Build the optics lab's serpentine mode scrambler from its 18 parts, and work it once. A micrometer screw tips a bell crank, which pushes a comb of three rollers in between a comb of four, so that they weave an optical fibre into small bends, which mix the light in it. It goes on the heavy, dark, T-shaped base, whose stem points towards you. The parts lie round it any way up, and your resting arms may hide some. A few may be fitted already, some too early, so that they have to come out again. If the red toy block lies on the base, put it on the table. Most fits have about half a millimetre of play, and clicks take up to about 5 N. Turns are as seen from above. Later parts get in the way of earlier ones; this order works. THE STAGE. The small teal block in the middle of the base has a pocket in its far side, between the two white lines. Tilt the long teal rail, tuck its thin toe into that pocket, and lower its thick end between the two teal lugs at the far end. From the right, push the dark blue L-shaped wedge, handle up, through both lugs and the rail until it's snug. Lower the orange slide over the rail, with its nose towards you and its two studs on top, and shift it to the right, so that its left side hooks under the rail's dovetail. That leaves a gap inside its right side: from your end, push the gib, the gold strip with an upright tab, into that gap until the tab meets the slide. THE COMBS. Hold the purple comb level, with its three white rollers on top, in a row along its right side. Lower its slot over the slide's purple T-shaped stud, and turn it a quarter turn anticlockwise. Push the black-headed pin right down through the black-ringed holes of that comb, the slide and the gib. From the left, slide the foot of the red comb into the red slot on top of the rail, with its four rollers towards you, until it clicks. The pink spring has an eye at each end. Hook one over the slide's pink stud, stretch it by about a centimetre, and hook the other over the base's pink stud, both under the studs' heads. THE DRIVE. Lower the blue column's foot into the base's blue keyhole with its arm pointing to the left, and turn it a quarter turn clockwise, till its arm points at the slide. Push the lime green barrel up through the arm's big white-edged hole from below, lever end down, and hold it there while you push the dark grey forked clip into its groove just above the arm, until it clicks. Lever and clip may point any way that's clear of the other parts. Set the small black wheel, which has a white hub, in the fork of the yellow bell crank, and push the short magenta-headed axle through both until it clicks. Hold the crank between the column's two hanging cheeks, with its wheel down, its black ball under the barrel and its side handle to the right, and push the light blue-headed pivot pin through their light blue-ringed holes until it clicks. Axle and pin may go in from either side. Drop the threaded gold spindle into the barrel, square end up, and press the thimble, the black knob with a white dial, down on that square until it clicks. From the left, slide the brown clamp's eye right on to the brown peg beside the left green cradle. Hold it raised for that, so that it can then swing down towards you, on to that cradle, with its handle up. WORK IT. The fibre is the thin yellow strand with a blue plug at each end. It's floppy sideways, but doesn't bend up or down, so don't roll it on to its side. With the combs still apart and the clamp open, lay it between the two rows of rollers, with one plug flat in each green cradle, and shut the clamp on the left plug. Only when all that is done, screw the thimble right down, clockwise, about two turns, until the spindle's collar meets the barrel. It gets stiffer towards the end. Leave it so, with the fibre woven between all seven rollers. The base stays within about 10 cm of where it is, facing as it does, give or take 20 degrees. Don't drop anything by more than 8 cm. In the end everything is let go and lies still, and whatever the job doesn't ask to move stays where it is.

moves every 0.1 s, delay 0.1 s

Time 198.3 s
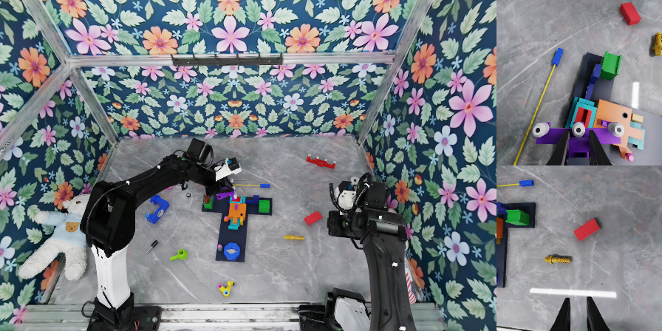C551 R557675338481587546598521500016 L484692380567573509516497401019

L524499473501520494490
L520503477501518494490
L518504481500515494490
L516502483500513494490
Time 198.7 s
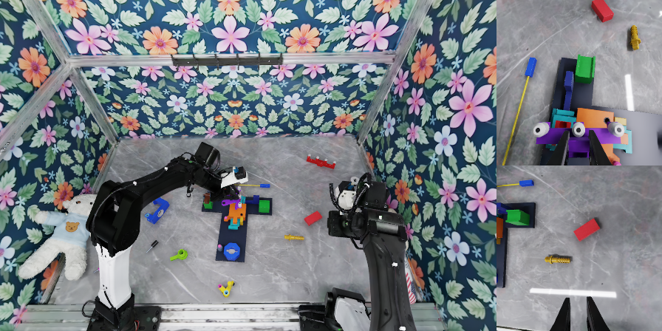C551 R557675338481587546598521500016 L488696373568573499502497400019

L514497486501511493490
L512496490501509493490
L509497492500507493490
L508501493500506494490
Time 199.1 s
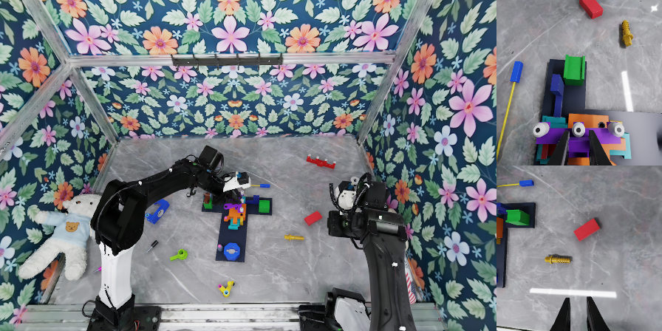C551 R557675338481587546598521500016 L490698372568573495496497400019

L508502494500505494490
L508503494500505494490
L508503493500505494490
L507501492500505494490
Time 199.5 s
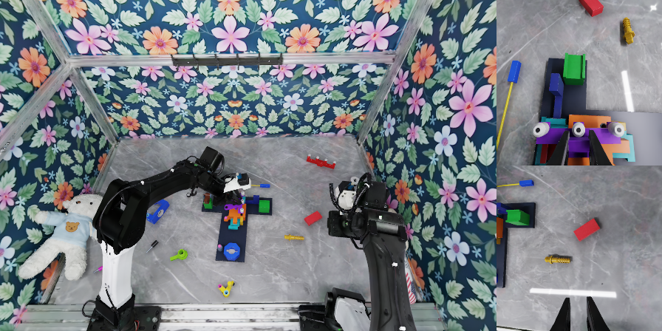C551 R557675338481587546598521500016 L490700372568573495496497400019

L507498492500505494490
L507496493500505494490
L507495493500504494490
L507495493500504494490
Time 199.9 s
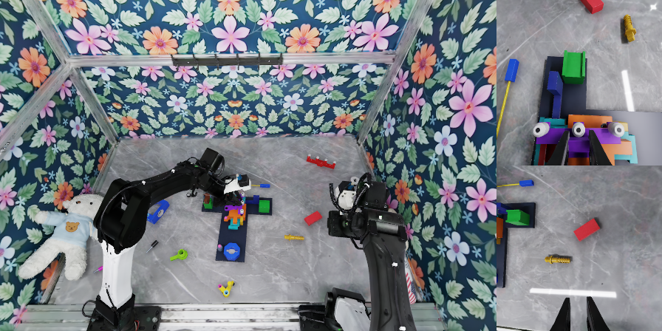C551 R557675338481587546598521500016 L490700372569573495495498400019

L506495493500504494490
L505494495500503496490
L503494498500502497490
L502496499
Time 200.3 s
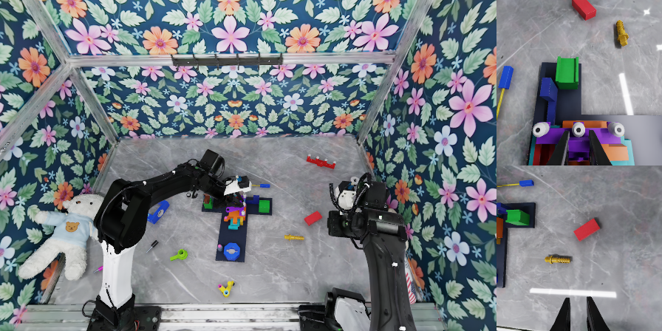C551 R557675338481587546598521500016 L492700370571570492492497400019

L501497500
L500497501
L499498501
L500498501
L500498501
L499498501
L499498501
L500498501
L500498501
hold
L499498501
L499501501
L499503501501499502490
L499503501
L499504501
L499504501
L499505501
L499505501
L499506501
L499507501
L499507501
L499508501
L499508501
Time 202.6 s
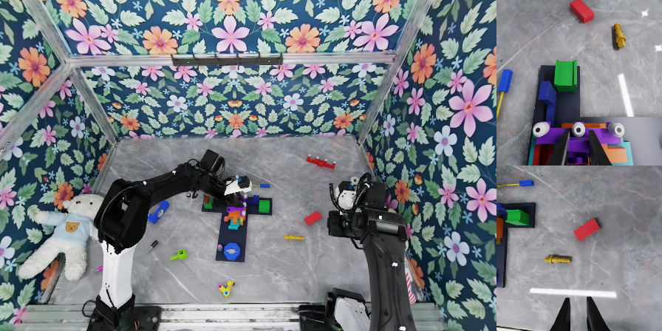C551 R557675338481587546598521500016 L492700370572569492491497400019

L499509501
L498510500
L498510500
L498510500
L498510500
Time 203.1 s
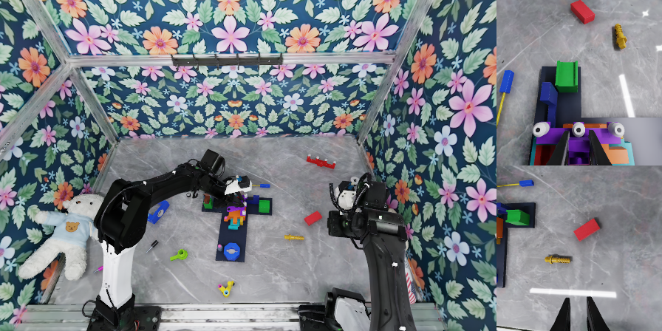C551 R557675338481587546598521500016 L492700370572569492491498400019

L498510499
L498512499
L498513499
L499512500
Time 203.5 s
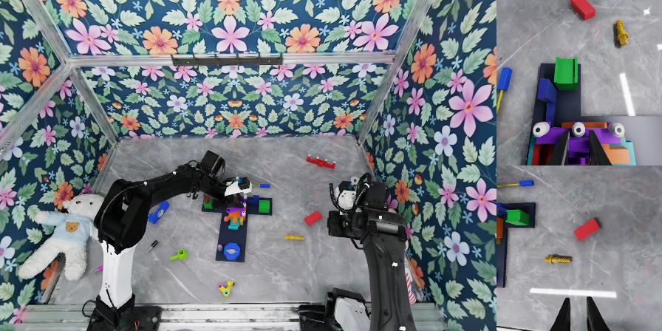C551 R557675338481587546598521500016 L492702370571570493492498400019

L499512500
L500510501
L500508501
L500507500
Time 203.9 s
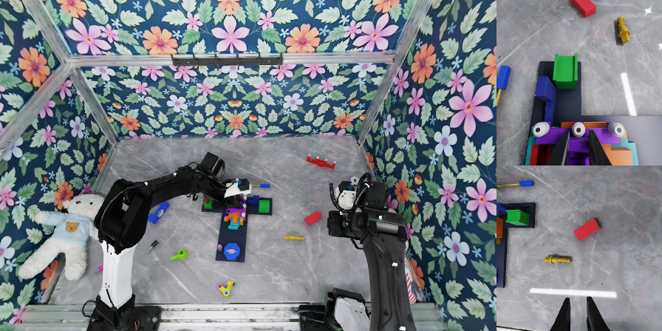C551 R557675338481587546598521500016 L492703370571570494492499400019

L500508500
L500508500
L500508500
L500508500
L500507500
L500504500
hold
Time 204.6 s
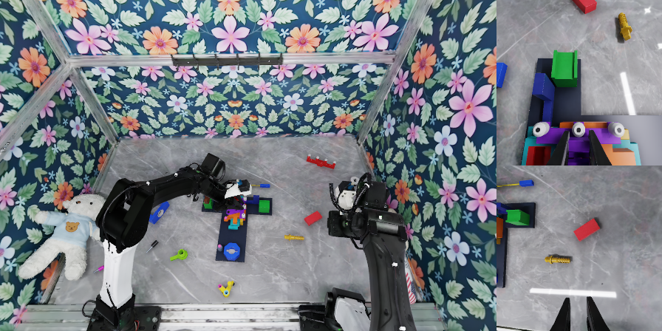C551 R557675338481587546598521500016 L492704370571570493492498400019

hold
L500501501499496500490
L500501502499491501490
L499501502499488501490
L499502502500486501490
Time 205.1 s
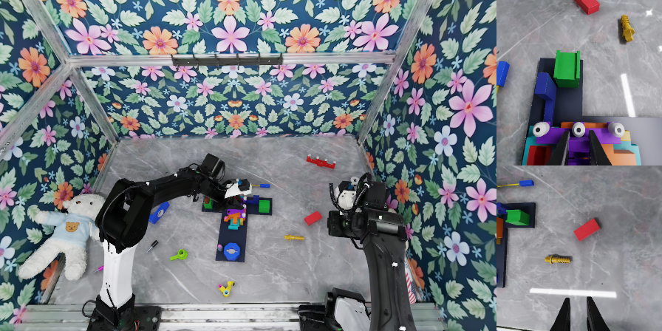C551 R557675338481587546598521500016 L492704370572570496497497400019

L499502503500485502490
L499501503500484502490
L499501503500484502490
L499500503500484502490
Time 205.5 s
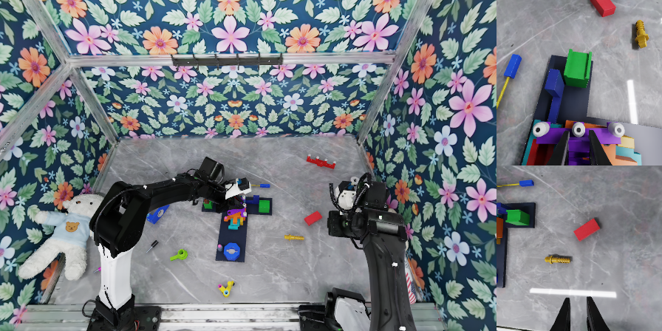C551 R557675338481587546598521500016 L492704371571570506510499400019

L499500502500488501490
L499500501500492501490
L499500500500495501490
L499500500500497501490
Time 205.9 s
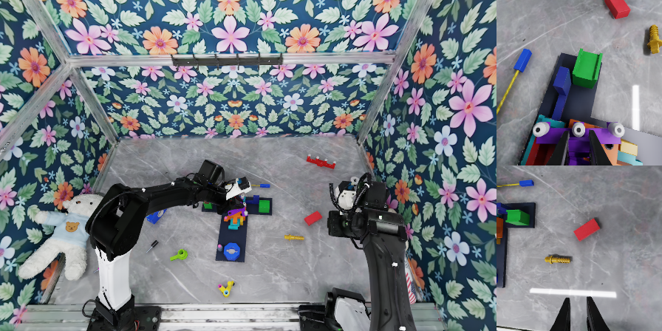C551 R557675338481587546598521500016 L492704372570570512518499402020

L499500499500497501490
L499500499500497501490
L499500501500491501490
L499501502500485501490
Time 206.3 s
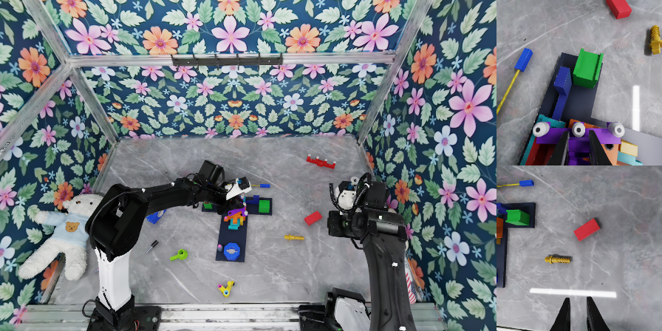C551 R557675338481587546598521500016 L492705372570570514520499402020

L498501503500480501490
L497501504500477501490
L496501505500475501490
L495501506500474501490
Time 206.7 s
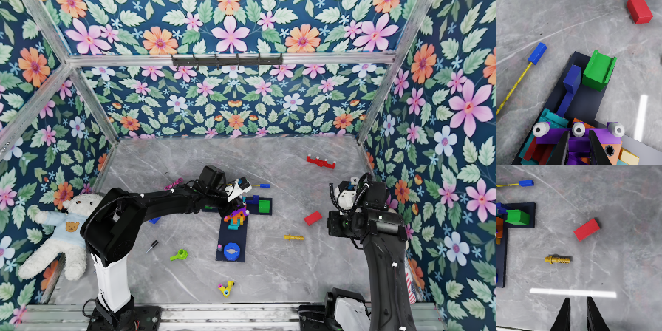C551 R557675338481587546598521500016 L492705372565570528539501408020

L495501506500473500490
L494500506500472500490
L493500507500472500490
L492501507500473500490
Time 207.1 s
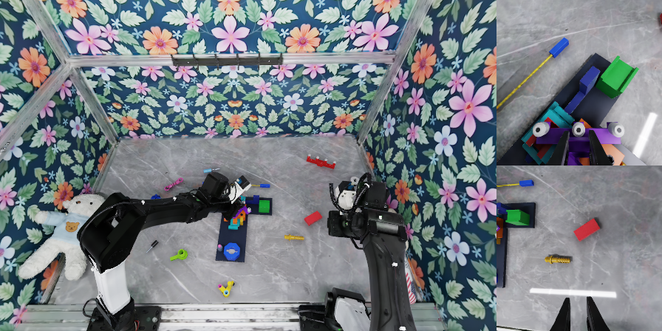C551 R557675338481587546598521500016 L491705373555570545562502421020

L491501506499473500490
L490501506500473501490
L489501506500472501490
L489501505500472501490
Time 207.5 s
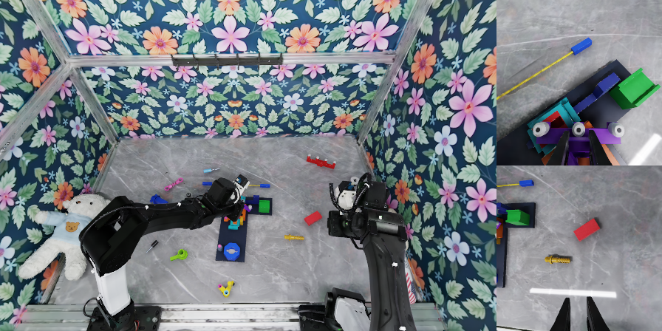C551 R557675338481587546598521500016 L491705374542570557580502440020

L489500506499472501490
L488501507499472501490
L489501506499472501490
L490501504499472500490
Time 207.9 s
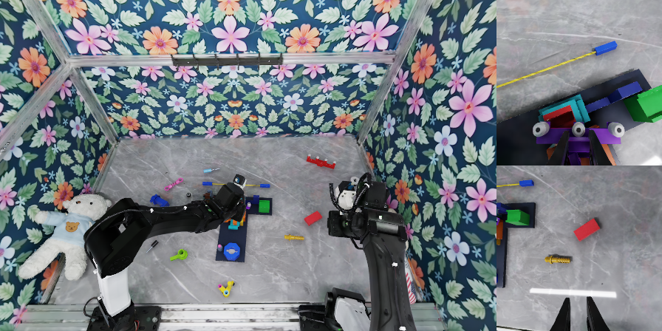C551 R557675338481587546598521500016 L488705375525570567593503462020

L492500503499472500490
L491500503499472500490
L493500502499480500490
L494500502500488500490
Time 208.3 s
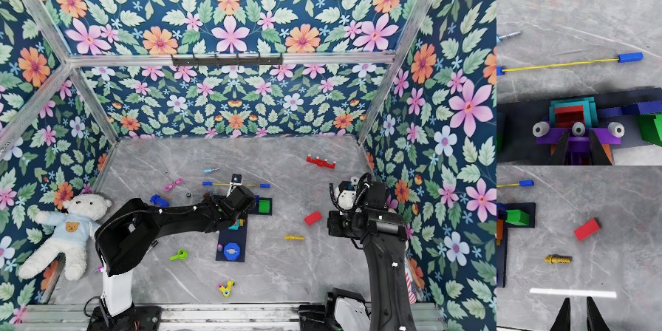C551 R557675338481587546598521500016 L487705375508570571599502487020

L495500501500494501490
L496500502499497502490
L496500502499498503490
L496500502499499503490
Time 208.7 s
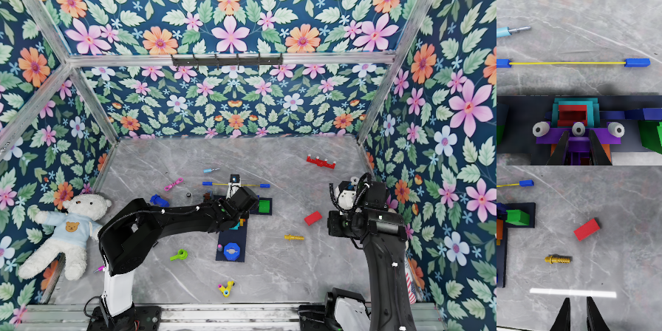C551 R557675338481587546598521500016 L487705375506570571600500491020

L496500502
L497499502
L497499502
L498500501
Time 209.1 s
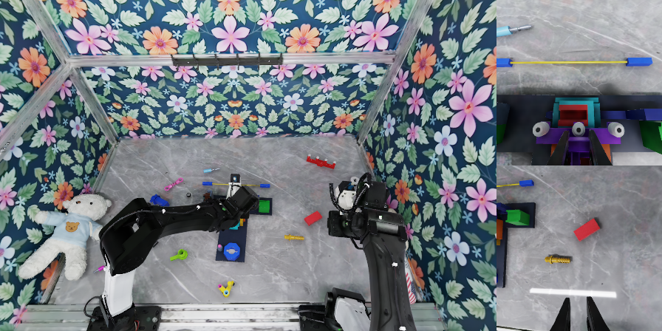C551 R557675338481587546598521500016 L487705375505571570600501492020

L498500501
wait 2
L497500500501497500490
L496500499501494500490
L496500500501499500490
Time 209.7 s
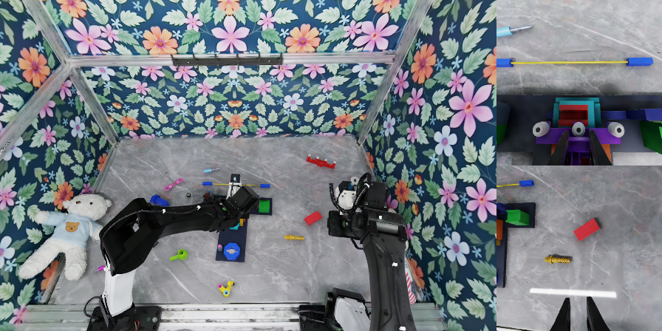C551 R557675338481587546598521500016 L487705375504570571600502493020

L497500501500505500490
L498500499500504500490
L499500498500500499490
L499500498
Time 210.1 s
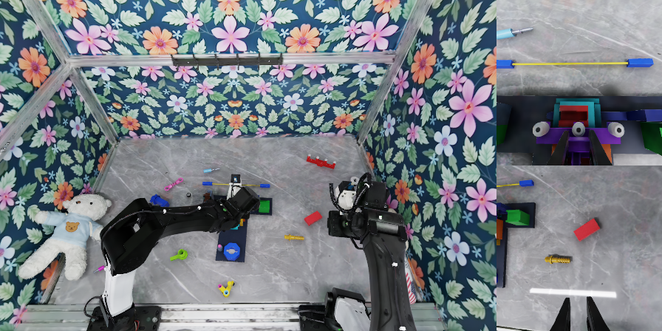C551 R557675338481587546598521500016 L487704375504570572600503492020

L499500498
L499500498
L499500498
L499500498
L499500498
hold
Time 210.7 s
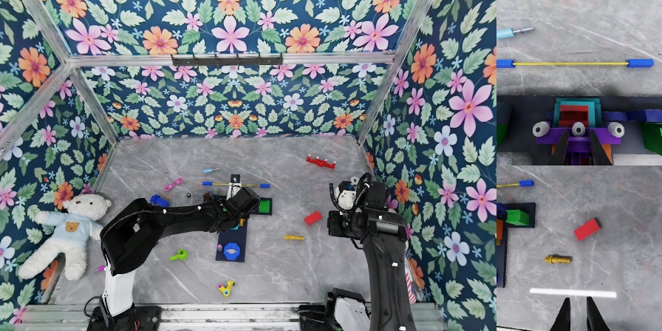C551 R557675338481587546598521500016 L487704375504570572600502493020

hold
hold
hold
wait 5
L498500499499499500490
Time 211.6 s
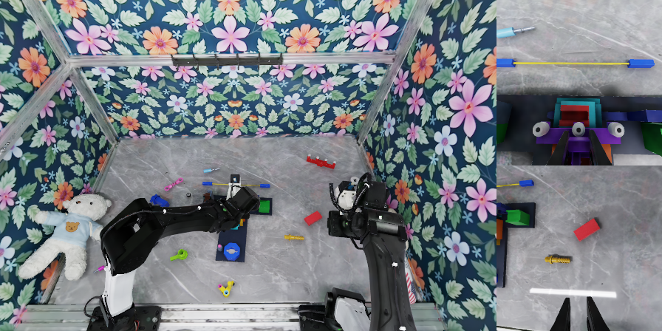C551 R557675338481587546598521500016 L487704375503570572600502494020

L496500500499498500490
L495501501498496501490
L493501501498495501490
L495500502499501501490
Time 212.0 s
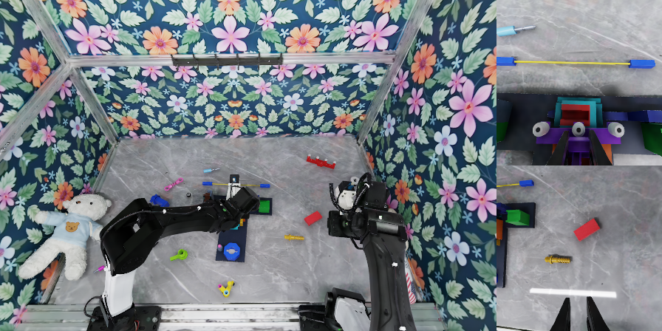C551 R557675338481587546598521500016 L486705375502570571600501496020

L498501502499507501490
L499501502499504501490
L500501501499500501490
L499500502
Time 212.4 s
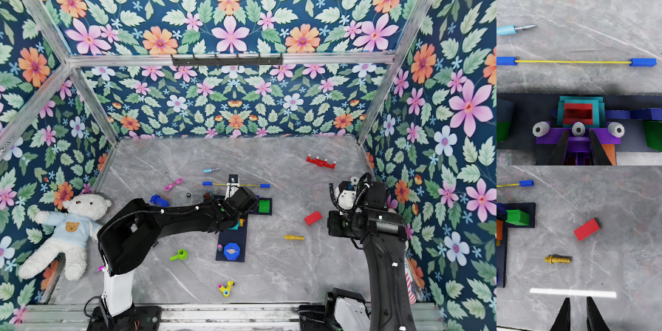C551 R557675338481587546598521500016 L485705375504570571600501493020

L498500503499500501490
L502500502
L505500501500501500490
L504499501
L504500501
L503500502
L503500502
L503500502
L504499502
L503499502
L503500502
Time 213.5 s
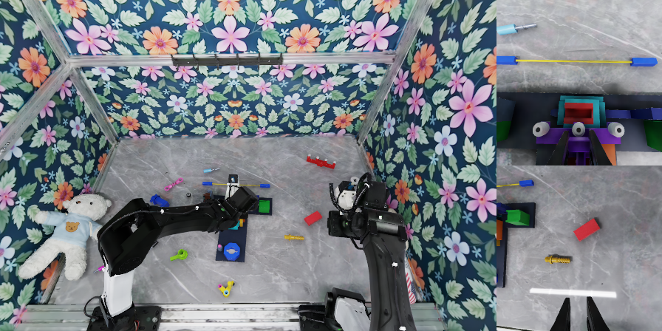C551 R557675338481587546598521500016 L485705375504571570600501494020

L503499502
L503500502
L503499503
L502499503
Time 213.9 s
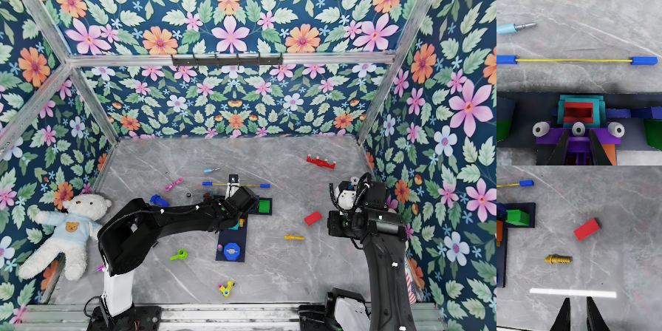C551 R557675338481587546598521500016 L485705375503571570600502494020

L502499503
L502499502
L503499502
L503499502501500499514
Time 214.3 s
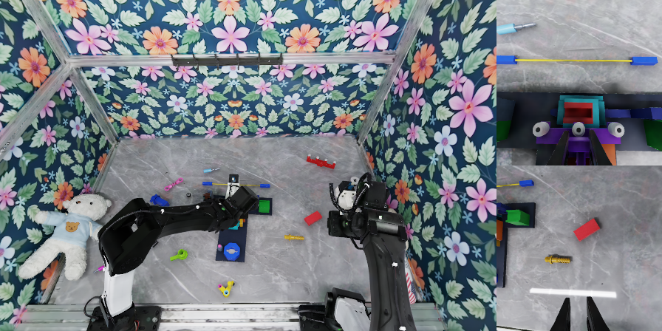C551 R557675338481587546598521500016 L486705375503571570600502494020

L502499502501500499510
L501499502501500499507
L501499501
hold
